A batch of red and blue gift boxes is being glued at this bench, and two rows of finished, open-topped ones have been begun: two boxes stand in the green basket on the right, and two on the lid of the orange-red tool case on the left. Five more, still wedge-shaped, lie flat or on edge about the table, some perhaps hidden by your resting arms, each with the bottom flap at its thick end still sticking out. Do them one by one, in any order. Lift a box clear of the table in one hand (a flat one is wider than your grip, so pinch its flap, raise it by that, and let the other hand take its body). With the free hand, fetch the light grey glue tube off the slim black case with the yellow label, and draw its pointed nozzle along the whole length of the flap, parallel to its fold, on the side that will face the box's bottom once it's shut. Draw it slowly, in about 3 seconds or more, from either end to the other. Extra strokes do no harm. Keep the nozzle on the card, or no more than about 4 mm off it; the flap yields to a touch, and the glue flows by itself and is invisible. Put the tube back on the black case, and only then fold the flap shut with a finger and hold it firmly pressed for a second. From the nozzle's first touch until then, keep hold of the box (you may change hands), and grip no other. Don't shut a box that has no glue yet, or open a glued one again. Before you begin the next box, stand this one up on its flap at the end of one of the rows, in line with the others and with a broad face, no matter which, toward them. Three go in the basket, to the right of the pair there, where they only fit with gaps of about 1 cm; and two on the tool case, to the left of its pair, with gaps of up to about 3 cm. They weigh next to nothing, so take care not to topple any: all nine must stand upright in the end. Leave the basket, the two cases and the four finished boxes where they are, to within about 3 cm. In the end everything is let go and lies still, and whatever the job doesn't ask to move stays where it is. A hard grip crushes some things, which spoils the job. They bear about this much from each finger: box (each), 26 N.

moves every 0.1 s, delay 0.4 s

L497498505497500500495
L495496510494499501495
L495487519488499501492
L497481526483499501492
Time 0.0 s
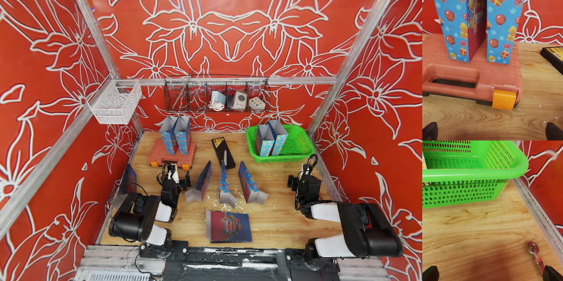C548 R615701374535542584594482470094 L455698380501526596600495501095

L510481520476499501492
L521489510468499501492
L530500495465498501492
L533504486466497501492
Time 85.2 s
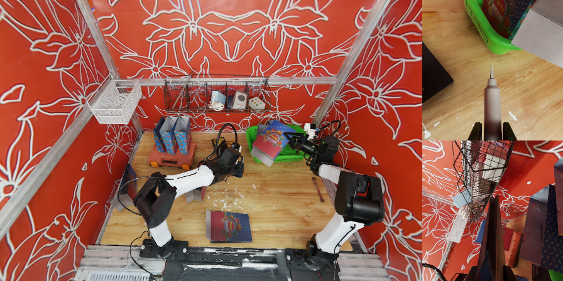C548 R587655405428497569522594527024 L535685379552565555584472454017

L514488505505502497500
L511489504505502497500
L509488504505501497500
L508486504505501497500
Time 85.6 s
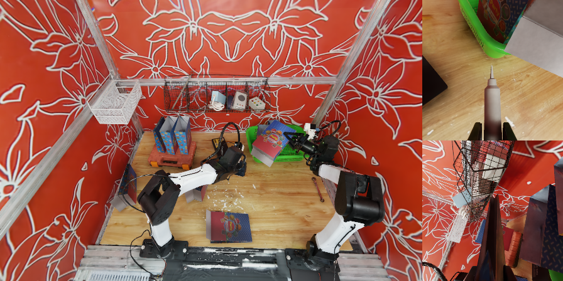C548 R587655405428497569522594527024 L538684380553565555584471453017

L507486504505501497500
L507486504505501497500
L506488503505501497500
L505488503505501497500
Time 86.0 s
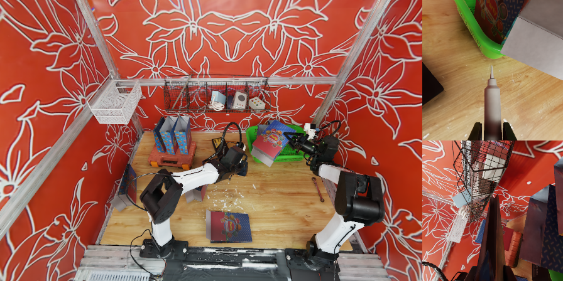C548 R587655405428497569522594527024 L540685381553565555584472453017

L505489503504501497500
L503490502503501498500
L502492501
L501494501
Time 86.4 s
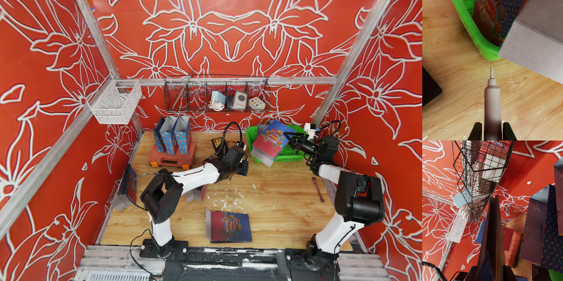C548 R587655405428497569522594527024 L541684381554564555583471452017

L500496500
L500497500
L499498499
L499498499
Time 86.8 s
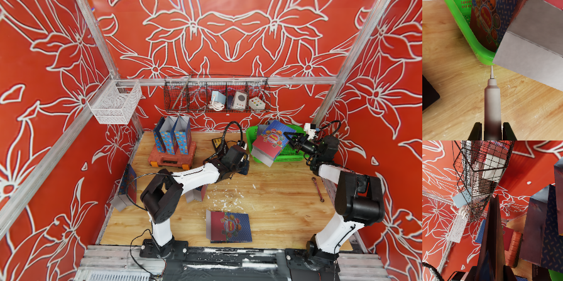C548 R587655405428497569522594527024 L541683382555562556582471451017

L499498499
L499498499
L499498499
L499498499
L499498500
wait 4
L501502500
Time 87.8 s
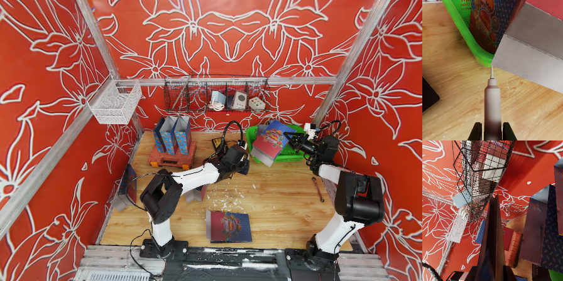C548 R587655405428497569522594527024 L541682382555561556582471451017

L502503500
L505504501
L507506502
L510507503
L512509504
L510511504
L509515504
L508515505
L509513505
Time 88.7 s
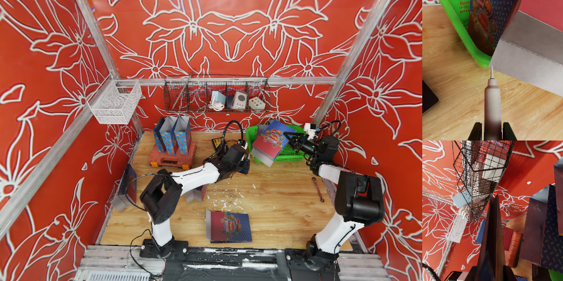C548 R587655405428497569522594527024 L542680382556560557582471450017

L509513506
L507512504
L506512504
L504512503
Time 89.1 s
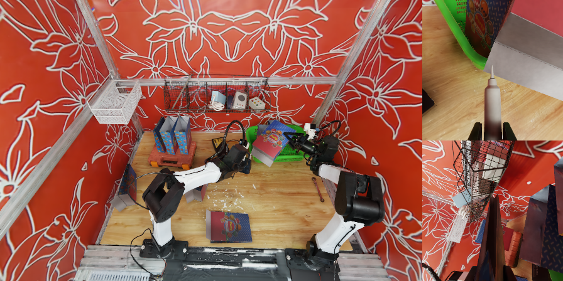C548 R587655405428497569522594527024 L544681383556560556582471450017

L504512503
L504512503
L504512503
L503511502
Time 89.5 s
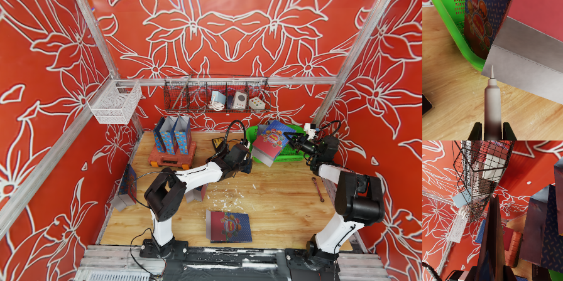C548 R587655405428497569522594527024 L545681383556560556581471450017

L501507501
L501502500
L500499501
hold
hold
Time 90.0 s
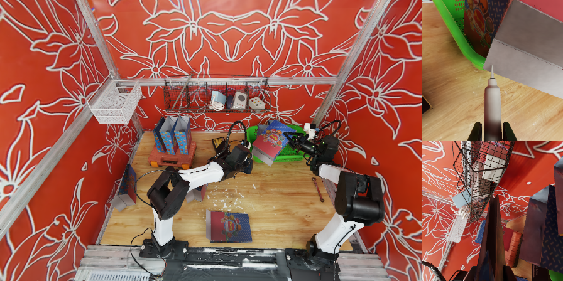C548 R587655405428497569522594527024 L546684384555562556582471450017

hold
L501500499
L502500498
L505500496
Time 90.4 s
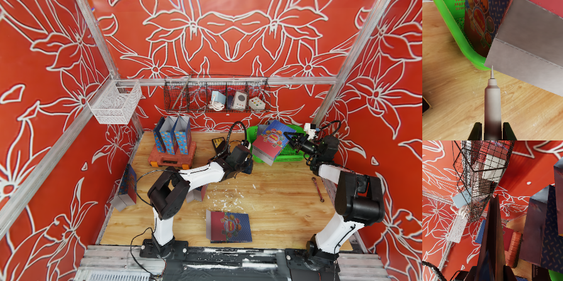C548 R587655405428497569522594527024 L546684384555561556582471451017

L507500494
L508501493
L507502492
L506502493
L506501493
L506501494
L506502494
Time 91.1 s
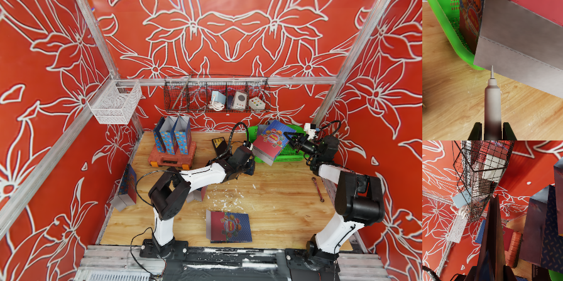C548 R587655405428497569522594527024 L549684382556561556582471450017

L506503493
L506504493
L505503492
L505503493
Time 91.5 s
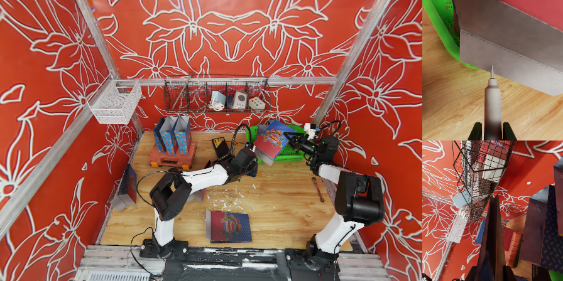C548 R587655405428497569522594527024 L551683380556560556582471450017

L505503493
L505504493
L505505492
L505504491
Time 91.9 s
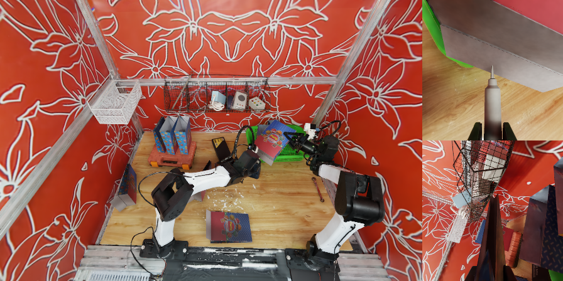C548 R587655405428497569522594527024 L554683377556560557581471450017

L505504492
L504504492
L504505492
L505505492
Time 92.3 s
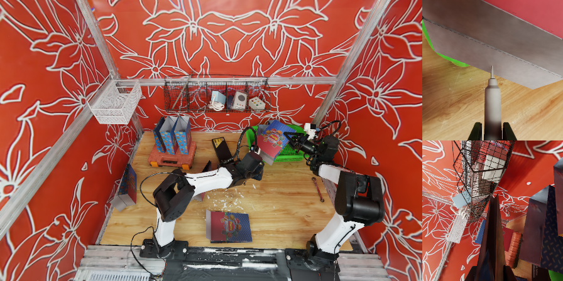C548 R587655405428497569522594527024 L556683375556560557582471450017

L505505492
L505505492
L505504492
L505504491
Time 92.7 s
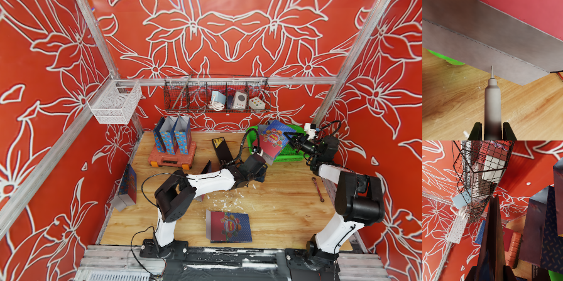C548 R587655405428497569522594527024 L559683373557560557581470450017

L505504491
L505504492
L505504492
L505504492
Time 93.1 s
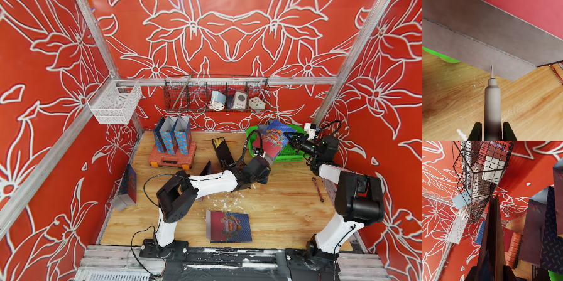C548 R587655405428497569522594527024 L562683370556560557582470450017

L505503492
L506503492
L505504492
L505504492
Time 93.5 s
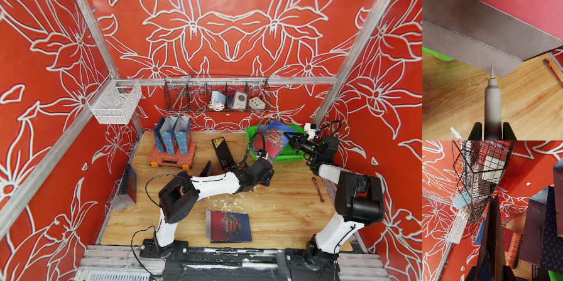C548 R587655405428497569522594527024 L563683368556560557582471451017

L504503494
L503503494
L502503495
L502503495
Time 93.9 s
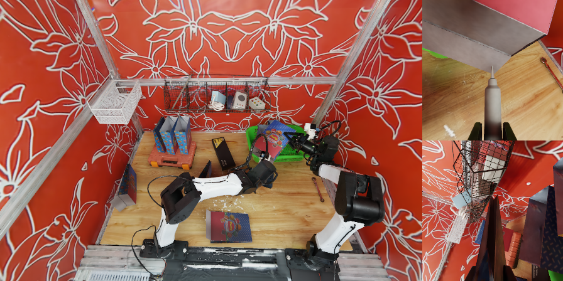C548 R587655405428497569522594527024 L566683365556560557582471450017

L501504495
L500506496
L498506497499499503500
L497506498499499503500
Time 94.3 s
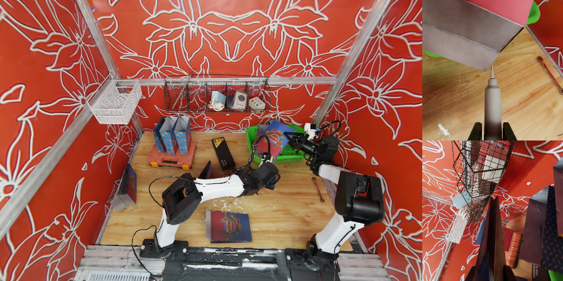C548 R587655405428497569522594527024 L568683364557560557581470450017

L496506499499499503500
L496506499499499503500
L496506499499499503500
L496506499499499503500
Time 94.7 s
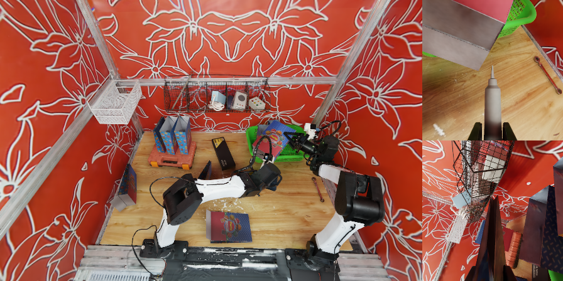C548 R587655405428497569522594527024 L569682363557559557581470450017

L497506499
L498505499
L499503500
hold
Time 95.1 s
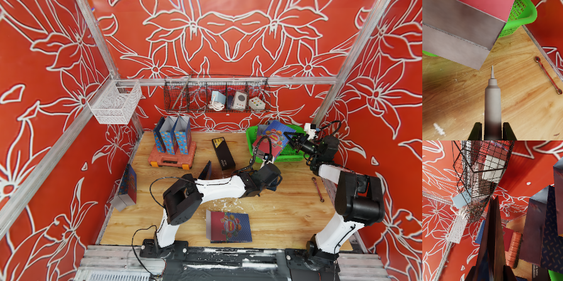C548 R587655405428497569522594527024 L569683363556560557582470451017

hold
hold
hold
L498501496
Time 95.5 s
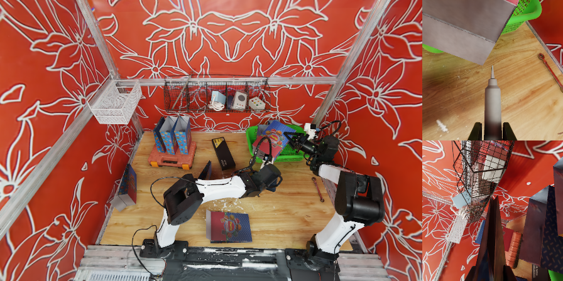C548 R587655405428497569522594527024 L568684363555562557583472451017

L497502491
L490506491501499500500
L482510493502499500500
L472508508504497500500
L469497523506495498500
L473487531508494496500
L470484540508492497500
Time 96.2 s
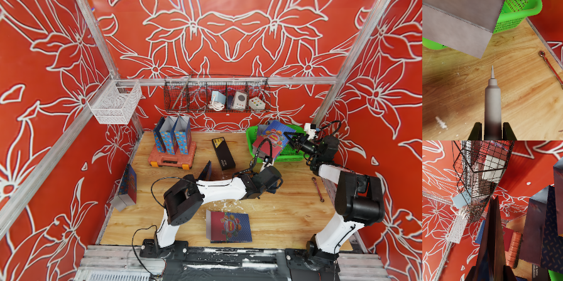C548 R587655405428497569522594527024 L566689360553564556583474451017

L469486540507492498500
L468488539506492500500
L474489528505494500500
L473490528504493501500
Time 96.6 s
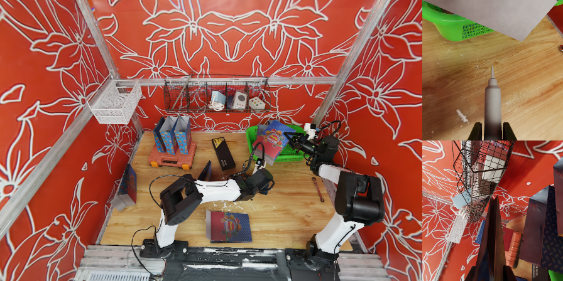C548 R587655405428497569522594527024 L558692367548563561586476456017

L472491529503492502500
L466493535502489503500
L471493529502491503500
L472495529501490504500
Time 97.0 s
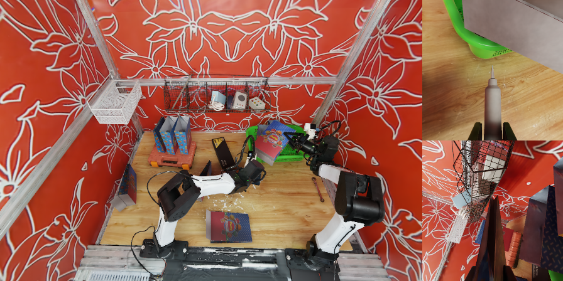C548 R587655405428497569522594527024 L551692376543561566590478462017

L472500529499489505500
L467504534497487507500
L471508528497489506500
L469513526495488507500
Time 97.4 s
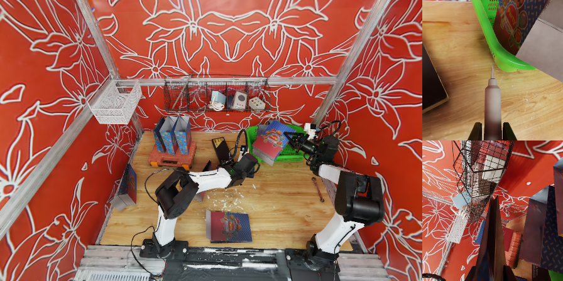C548 R587655405428497569522594527024 L543691385535561571594481471017

L469516525494488508500
L466516531493486508500
L470513524494488507500
L469517523493488507500
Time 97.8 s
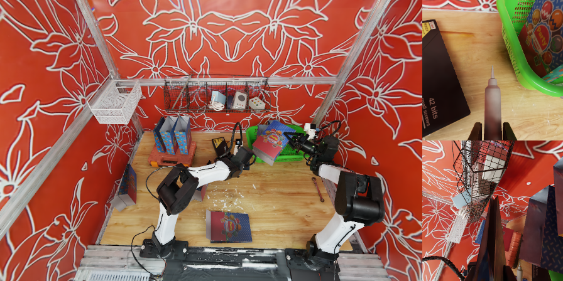C548 R587655405428497569522594527024 L537690395524563574597485482017

L469520522493488508500
L467523527492487508500
L467528523493488508500
L471529516494490506500
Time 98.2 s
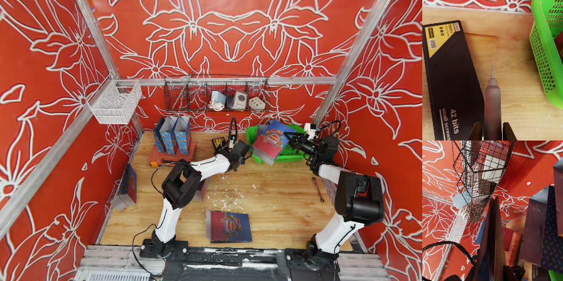C548 R587655405428497569522594527024 L530694404512568573599490494017

L477527509495493505500
L485518505496495504500
L489514505498497502500
L490511504499497501500
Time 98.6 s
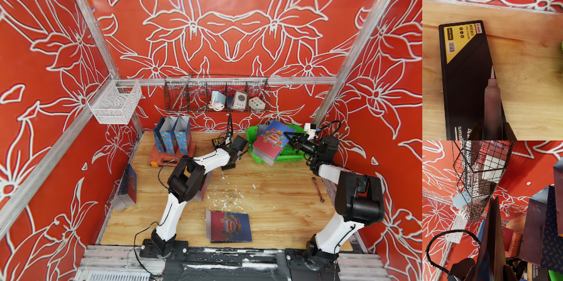C548 R587655405428497569522594527024 L522701413499573569600496506017

L491513503
L491515503
L491516502
L490517501
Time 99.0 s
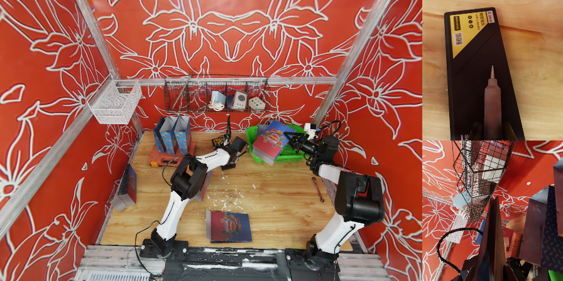C548 R587655405428497569522594527024 L521705413496574567600499508017

L490517500
L489518500
L489517500
L489515500
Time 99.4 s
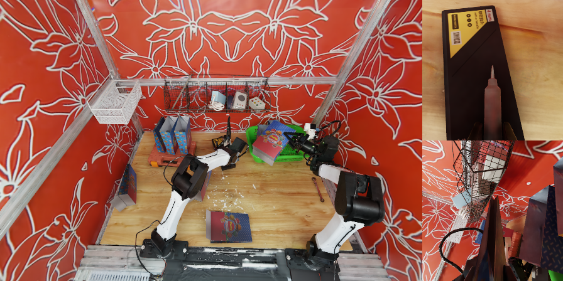C548 R587655405428497569522594527024 L521707414496574567600498509017

L489512499
L489511499
L488511499499498502500
L488511499499498502500
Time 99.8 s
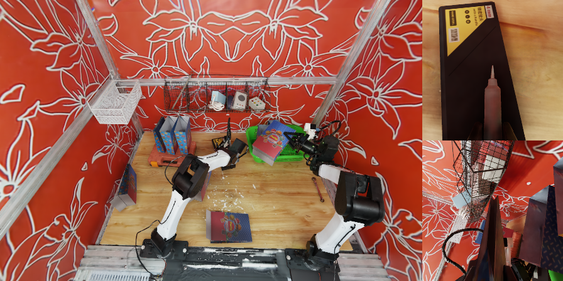C548 R587655405428497569522594527024 L521709414496574567600498509017

L489509499
L494503501
L498501501
hold
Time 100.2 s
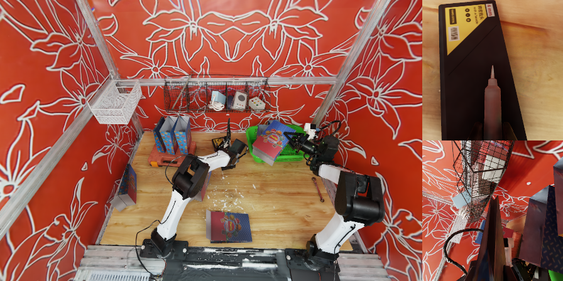C548 R587655405428497569522594527024 L520710414495574567600498509017

hold
L500501499499500500532
L500501499499500500532
L500501499499500500519
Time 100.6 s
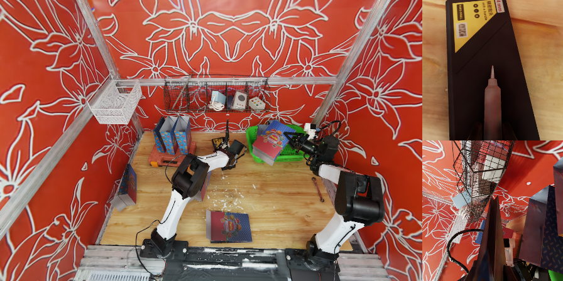C548 R587655405428497569522594527024 L518712414494574567599499511017

hold
hold
hold
L500495499
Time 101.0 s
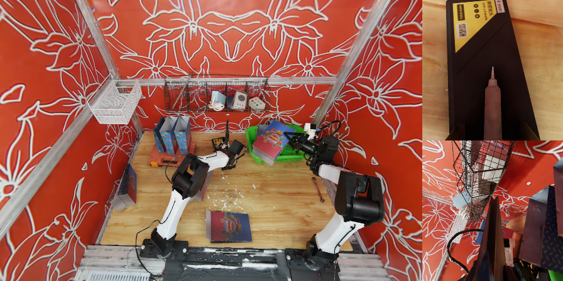C548 R587655405428497569522594527024 L518712414494574567599499511047

L500489499
L501474499
L503460500501501499500
L512449495506502497500
L520443489510503495500
L519448489510503495500
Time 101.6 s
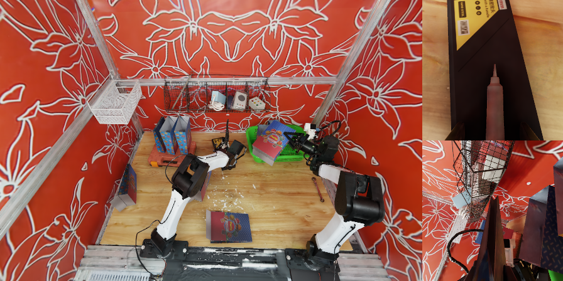C548 R587655405428497569522594527024 L518712414492575565599500511047

R502497498498501499500 L525455480513503494495
R503494496496501499500 L528465473515504494495
R504491494495502499500 L531469468517504493492
R506483491493503498500 L535464468519504491492
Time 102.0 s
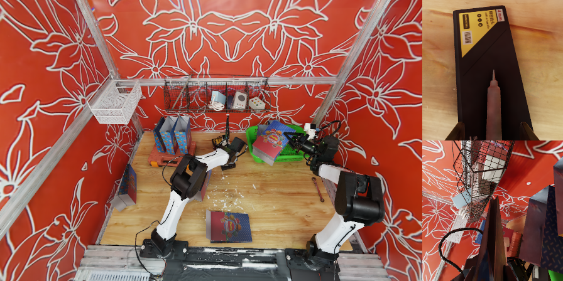C548 R587655405428497569522594527024 L519705413493574567599500511047

R509479489490505497500 L536458471522503488492
R511477488487505496500 L533456471523502487492
R510483491489505497500 L524459481519501488492
R513490493486506497500 L524460480518501488492
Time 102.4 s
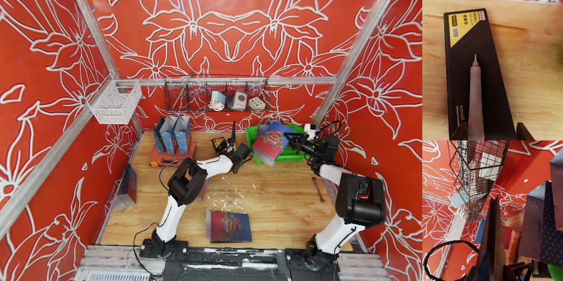C548 R587654404428501569523595523024 L526701403497568573600498505039

R513497493483507497500 L526460477519501488492
R514494491481508496500 L528461470520502488492
R512492491486507497500 L525463475517502490492
R511492490486507496500 L526461475517502489492
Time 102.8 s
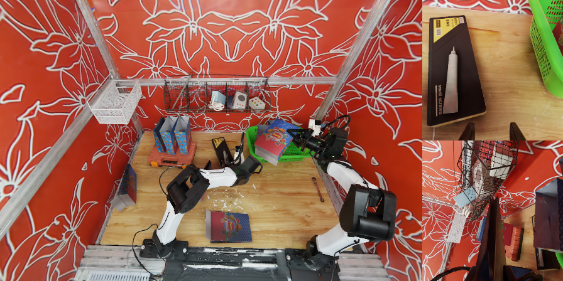C548 R587646400429508570527595516024 L535697393505556582600493499028

R511496490484508496500 L526459476519501489493
R513495491482509495500 L527460471520502489494
R511496492485507496500 L523466476516502491495
R512500492485507496500 L525467476516503492495
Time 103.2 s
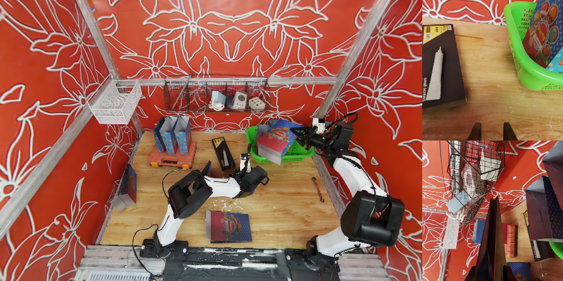C548 R590643399434520572530595502024 L543694384510545589599488495016

R513505493482507496500 L527469478517502492495
R514506494481508495500 L531472474519502493500
R513509497484507497500 L525481478514502495500
R513516496482507497500 L528477479514503495500
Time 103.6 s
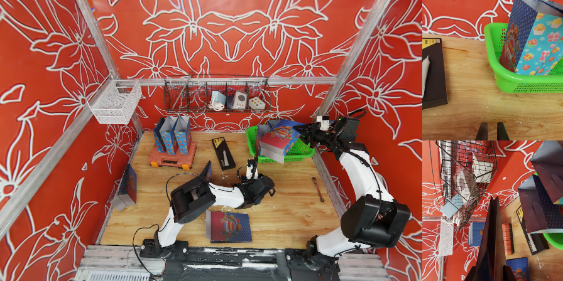C548 R592638397439532573535593488024 L551687376517528594597480489003

R514519497481508496500 L531468482516503493500
R516516499480508495500 L538463481519504491500
R513513498485507496500 L530468483515504493500
R513517497484507496500 L532466482515504493500
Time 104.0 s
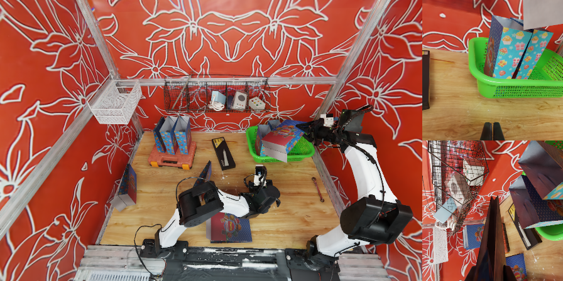C548 R594637395445543571538589475024 L559684369520515597596480483000

R514522498482507496500 L534461485516504492500
R517522501481508495500 L542459486518505491500
R515520500484506496500 L531469486514505495500
R515525498484506496500 L531469486514505496500
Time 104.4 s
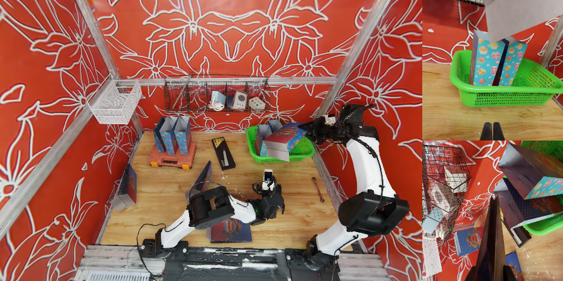C548 R597638396451554568539584463024 L567681366522502597595479479000

R516526498484506495500 L532467488515506496500
R517525500484507495500 L536466490515506495500
R516524501485506496500 L533472488514507498500
R512520499488505497500 L525477487511506500500
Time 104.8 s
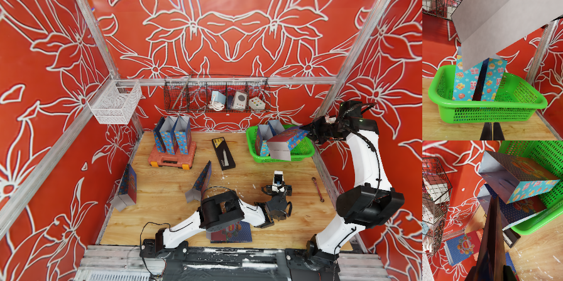C548 R601642397457564563540577450024 L577675365522488597594476475000

R512519498489505497500 L523478487510506500500
R512518498490505497500 L521480488509506500500
R511517500491504498500 L521481489509506500500
R511517500491504498500 L520484489508506501500
